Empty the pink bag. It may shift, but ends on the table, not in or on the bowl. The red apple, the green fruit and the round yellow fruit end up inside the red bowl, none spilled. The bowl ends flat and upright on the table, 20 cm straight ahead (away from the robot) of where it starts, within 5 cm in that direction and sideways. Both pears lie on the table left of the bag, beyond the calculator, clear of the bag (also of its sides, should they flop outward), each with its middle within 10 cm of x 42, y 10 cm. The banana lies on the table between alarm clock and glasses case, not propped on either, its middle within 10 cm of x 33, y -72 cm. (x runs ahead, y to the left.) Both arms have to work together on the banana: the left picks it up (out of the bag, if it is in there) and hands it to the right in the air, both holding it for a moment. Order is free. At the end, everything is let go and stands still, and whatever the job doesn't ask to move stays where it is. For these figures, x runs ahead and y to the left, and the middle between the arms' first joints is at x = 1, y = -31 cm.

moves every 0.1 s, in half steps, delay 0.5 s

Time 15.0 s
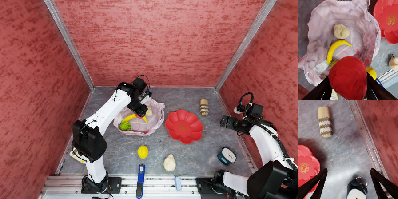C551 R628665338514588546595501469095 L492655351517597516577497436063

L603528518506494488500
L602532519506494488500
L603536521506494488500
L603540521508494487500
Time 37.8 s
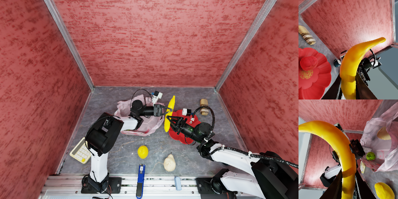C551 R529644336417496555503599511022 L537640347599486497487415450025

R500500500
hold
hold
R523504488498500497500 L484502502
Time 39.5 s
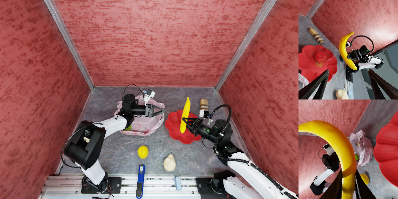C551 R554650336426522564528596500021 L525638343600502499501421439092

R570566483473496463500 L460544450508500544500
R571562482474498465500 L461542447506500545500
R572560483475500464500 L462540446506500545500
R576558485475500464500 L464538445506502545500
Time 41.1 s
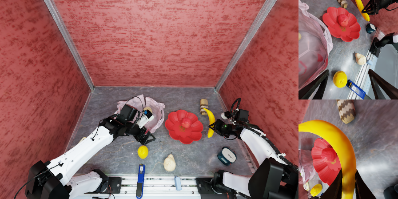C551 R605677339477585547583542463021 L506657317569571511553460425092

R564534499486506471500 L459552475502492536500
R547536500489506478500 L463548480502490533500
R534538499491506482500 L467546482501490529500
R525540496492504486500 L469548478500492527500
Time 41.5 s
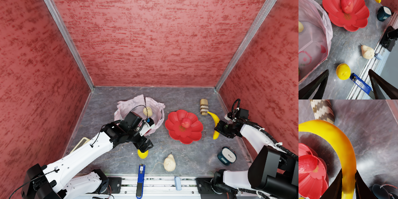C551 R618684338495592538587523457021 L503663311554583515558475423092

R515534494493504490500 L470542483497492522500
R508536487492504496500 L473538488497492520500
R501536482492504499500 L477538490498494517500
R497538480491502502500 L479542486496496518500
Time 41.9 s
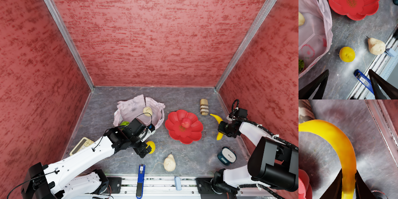C551 R626688339508594532589507455021 L500669307542589519561488422092

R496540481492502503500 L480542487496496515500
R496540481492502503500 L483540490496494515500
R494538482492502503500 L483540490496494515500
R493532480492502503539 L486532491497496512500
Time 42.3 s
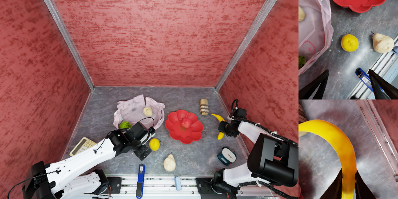C551 R630690341515594532589502454021 L498672306535591522563494423092

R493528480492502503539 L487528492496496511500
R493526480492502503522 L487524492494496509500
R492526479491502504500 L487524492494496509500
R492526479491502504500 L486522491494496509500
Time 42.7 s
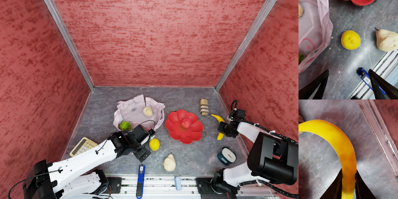C551 R630692341515593532589502454021 L497675305531592522563497423092

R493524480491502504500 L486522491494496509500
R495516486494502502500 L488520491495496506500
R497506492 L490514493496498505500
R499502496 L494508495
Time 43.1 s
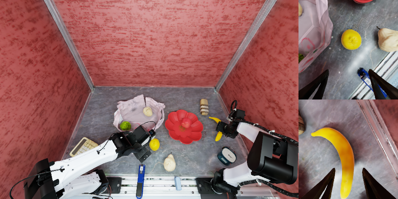C551 R630693341515593533589502454059 L497676305530593523563498423092

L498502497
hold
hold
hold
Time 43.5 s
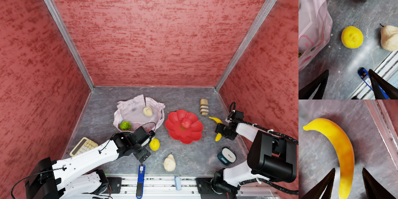C551 R629696339514595529589501454059 L496678305528594522565499424092

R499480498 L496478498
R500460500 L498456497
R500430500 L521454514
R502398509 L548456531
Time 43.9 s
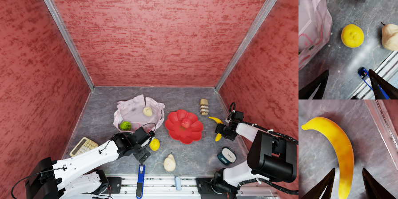C551 R629696338514595529588501453059 L496679304527594522565499424092

R503408510506500498500 L544474529
R498412504 L548490531
R495420494 L552490536
R494428495 L555486537504498495500
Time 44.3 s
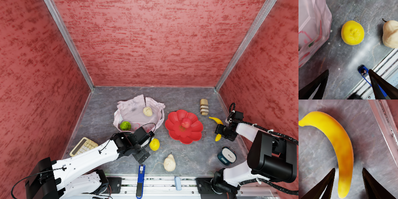C551 R629696337513595527588501453059 L495679303525595520565499424092

R496424498 L557484540507498492500
R495432496 L556482538506498491500
R495436496 L556482538506500491500
R496444498 L547484533506500491500
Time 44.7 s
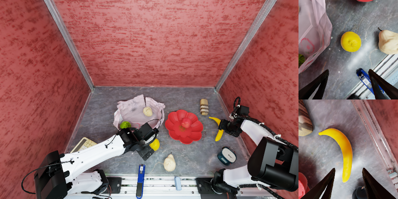C551 R629683339514595529588501453059 L501676307524595519565499424092

R496452498 L536490525506500491500
R496458498 L529498519505500494500
R497462502 L528500517505500494500
R498460504506498498500 L526502518505500494500
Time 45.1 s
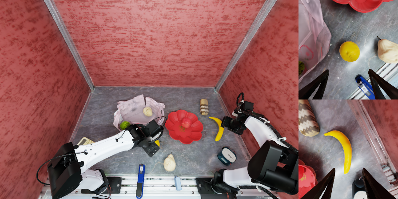C551 R629675339514595527588501452059 L507677311523596519565499424092

R498460507508498497500 L526500518506500491500
R498460507508498497500 L523502518506500491500
R499460508508498497500 L522504516505500494500
R499462508508498497500 L517504512504500495500
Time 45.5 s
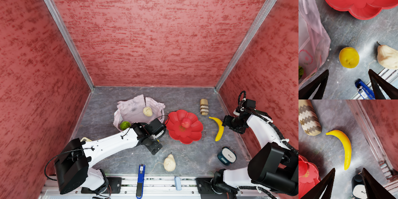C551 R629671338513596526588501452059 L510678314523596519565499424092

R499466508508498497500 L512502509
R499470508508498497500 L510498507
R499470508508498497500 L509498506
R499470508509498496500 L508498507
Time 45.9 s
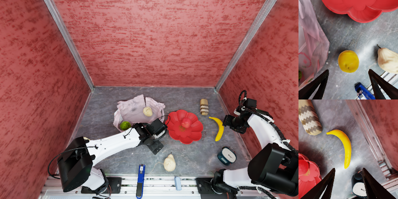C551 R628670337513596525588501452059 L513679315524595520565499424092

R499474508508498497500 L506498505
R499484506 L506498505
R500494503 L504500502
hold
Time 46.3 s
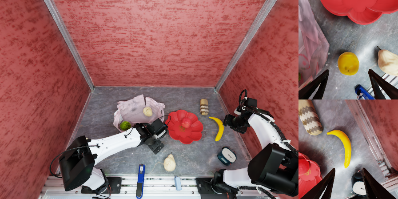C551 R628669337513596525588501452059 L513680316525595520565499424092

hold
hold
hold
hold
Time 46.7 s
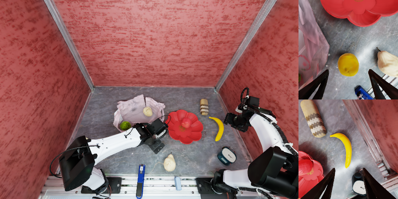C551 R628665338514595529588501453059 L514680316526594521565499424092

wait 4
L497520500500500500495
L497538500500500500495
L497540500
L502534503
L509524508
L509520508
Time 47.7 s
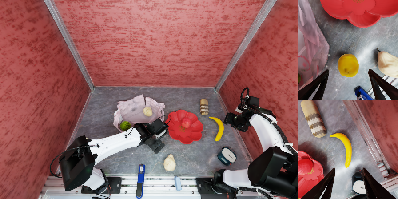C551 R628665338514595529588501453059 L514680316526594521565499424091

L508518507
L506512508
L506510508
L505512506
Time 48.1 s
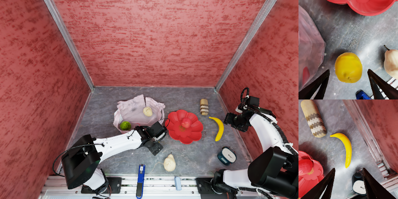C551 R628665338514595529588501453059 L513686315524595520565499424088

L504514505
L504514505
L504508505502500499495
L504502505502500499495
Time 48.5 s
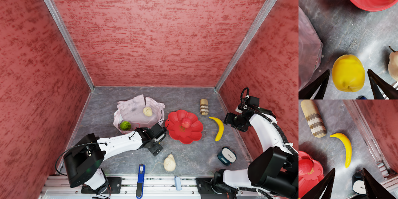C551 R628665338514595529588501453059 L513690315525595520565499424088

L504498505502500499490
L504498505502500499490
L502498503502500499490
L502498503502500499490
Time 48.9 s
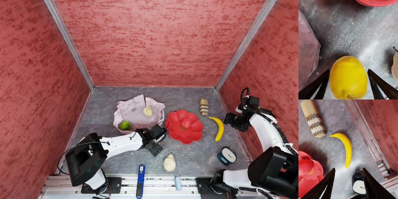C551 R628665338514595529588501453059 L513693315525595521565499424087

L501498504500500500490
L500498503500500500490
L500498503500500500490
L500498503500500500490
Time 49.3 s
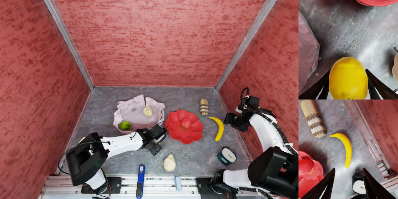C551 R628665338514595529588501453059 L514693316526594521565499424074

L500498503500500500490
L501498502500500500495
L501480502500500500495
L501460502500500500495
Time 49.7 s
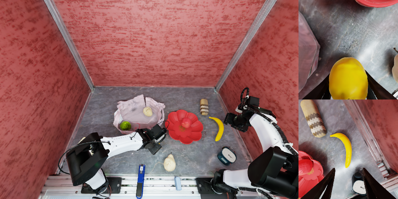C551 R628665338514595529588501453059 L514693316526594521565499424062

L501432502500500500505
L503408500
L500398500
L495398496
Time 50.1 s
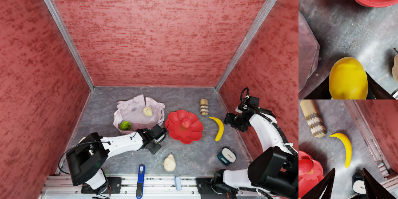C551 R628665338514595529588501453059 L514693316526594521565499424060

L490418493
L487436490
L488456491
L490468493
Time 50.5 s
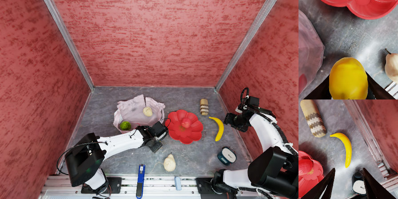C551 R628665338514595529588501453059 L515686317525595520565499424060

L494474495
L496474498
L500474500504500495500
L501472502505500494500
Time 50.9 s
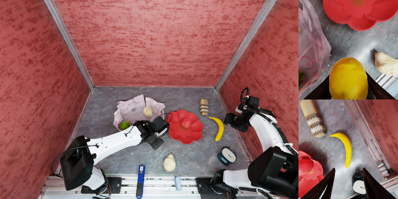C551 R628665338514595529588501453059 L515676317525595521565499424060

L501476502505500494500
L502482503
L501494502
hold
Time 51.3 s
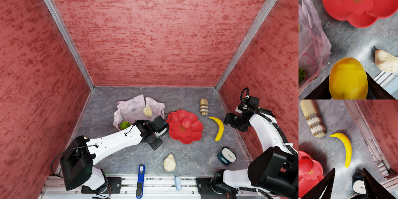C551 R628665338514595529588501453059 L514675316523595519565499424060

hold
hold
L522506509497498500500
L543510518496494498500
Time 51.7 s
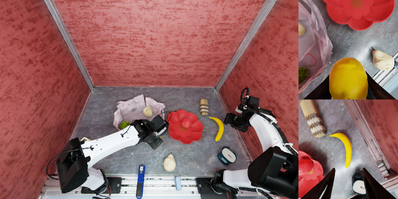C551 R628665338514595529588501453059 L514672316526594521565499424060

L564514529496492498500
L573526528493490498500
L578528527493488498500
L580526527495488496500
L583524531495488496500
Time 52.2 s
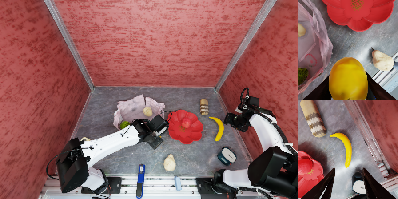C551 R628665338514595529588501453059 L514671316526594521565499424060

L580526530495486496500
L577530530493486498500
L572536526492486499500
L570542523491486502500
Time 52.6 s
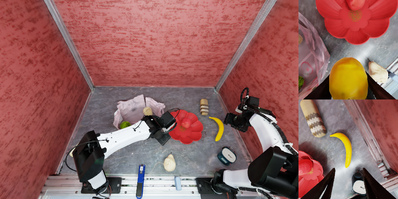C551 R628665338514595529588501453059 L526672322527594521568496427060

L568546521490488503500
L567552520490488503500
L564556519490488503500
L556562515490488503500
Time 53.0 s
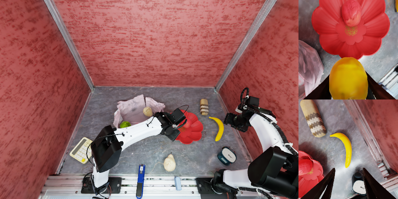C551 R628665338514595529588501453059 L540673328530593522572493431060

L547564510491488504500
L538562504491490504500
L524560499491492504500
L515558496494494505500
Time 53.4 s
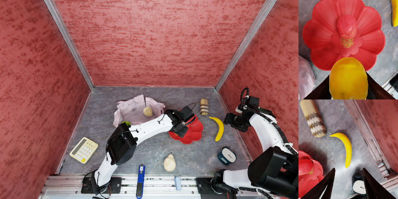C551 R628665338514595529588501453059 L552676334531592522576490435060

L509556496494496505500
L510552497495496504500
L510546497
L512544499
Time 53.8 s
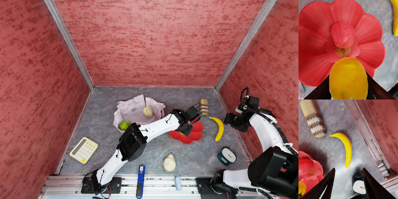C551 R628665338514595529588501453059 L560681337532592522579487439060

L512544499
L512548499
L509552496
L506550495496500505522
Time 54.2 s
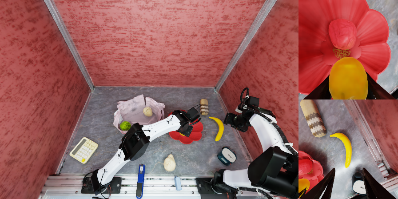C551 R628665338514595529588501453059 L561685337530593521580487441060

L505546494496500505522
L502544493496500505514
L502540493
L502538493
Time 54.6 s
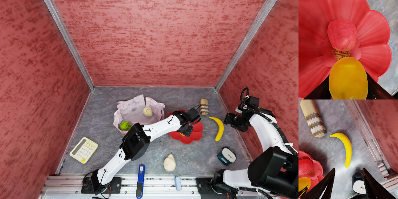C551 R628665338514595529588501453059 L562686338531593521580487442060

L502538493
L501536492496500505500
L498530494
L498516497
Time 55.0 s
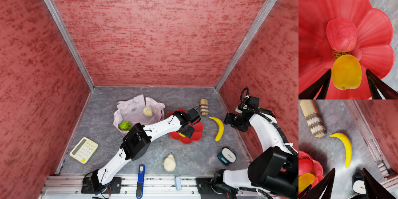C551 R628665338514595529588501453059 L562687338531593521580487442080

L497504500
hold
hold
hold
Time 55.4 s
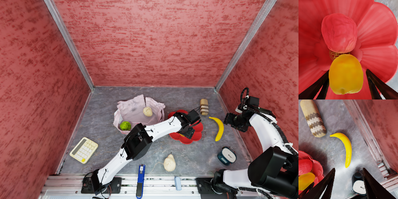C551 R628665338514595529588501453059 L563691337530593520580487442080

hold
hold
hold
hold
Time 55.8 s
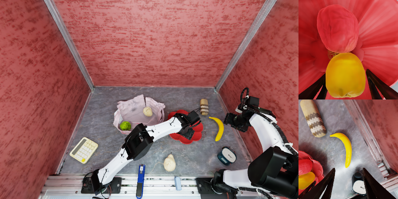C551 R628665338514595529588501453059 L563692337529594520580487442080

L498496501
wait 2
L498496501
L498496501
L500496500
L501494502
L501494502
L501494502
L501494502
L497468500
L495444496
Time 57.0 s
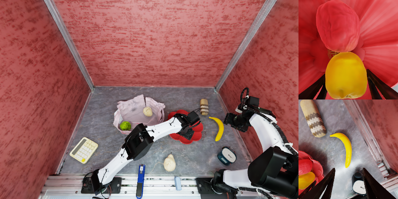C551 R628665338514595529588501453059 L562693337528594519580488442080

L487412490
L486384485
L476380471505498496500
L468392454506496498500
L458430434504494502500
L453468420502494506500
L452492419503494508500
L458494427505492504500
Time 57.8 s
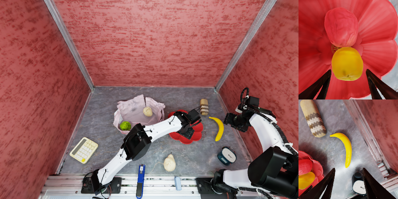C551 R628665338514595529588501453059 L560686336527594519581488442080

L463486433507492500500
L466478438509490496500
L466478438509490496500
L465480436508490497500
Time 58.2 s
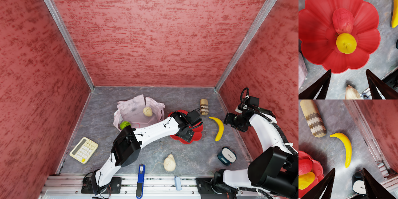C551 R628665338514595529588501453059 L553675325525595521582491443080

L463484433508490497500
L462488436506490498500
L473488458506492498500
L478488464506492498500
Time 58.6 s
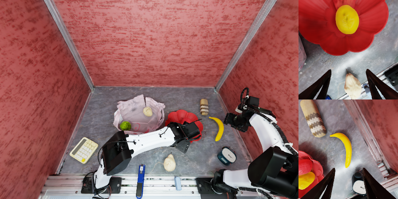C551 R628665338514595529588501453059 L545676313520595522583495445080

L478492467504492499500
L474494462506492501500
L479492468504494499500
L481498482503494500500
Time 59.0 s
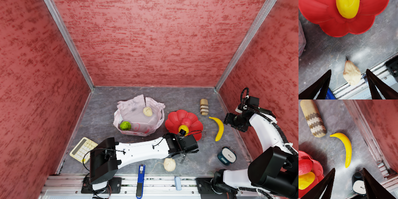C551 R628665338514595529588501453059 L539675301519595525584497446080

L484506489503494500500
L487510492
L491512492
L496508491
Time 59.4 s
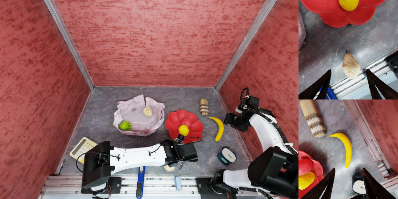C551 R628665338514595529588501453059 L536675295518595527585498448080

L497504492
L497504492
L498500494
L498496497
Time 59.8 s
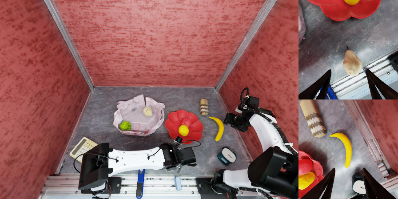C551 R628665338514595529588501453059 L533677293516595527587499450080

L499492498
L499490498
L499492498
L499492498
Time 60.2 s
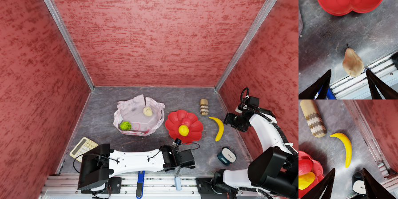C551 R628665338514595529588501453059 L533680292516595527587500450080

L497494500
L497496500
hold
hold
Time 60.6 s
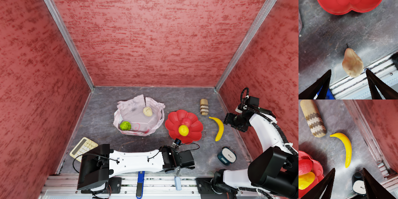C551 R628665338514595529588501453059 L533680291517595528587499450080

hold
L508522494500500503509
L516538491500500503509
L517544492500500503505
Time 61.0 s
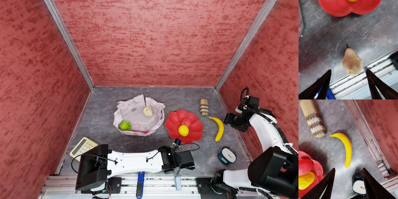C551 R628665338514595529588501453059 L533679291518594529587499450080

L512556496
L507556500
L507552500
L510548500
L508542501
